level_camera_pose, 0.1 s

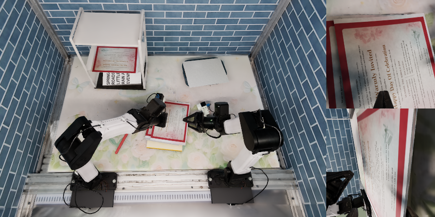R 138 914 399, -90 39 19, 38 92 -9, 52. L 15 887 413, 41 80 44, 90 -28 -34, 0. Camera 963, 2 89 46, 100 -2 0
R534729350410539519538592491052 L504722353541580544590472466000

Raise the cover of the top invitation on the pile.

R534729350410538519537592491052 L503729353533583545592483465000
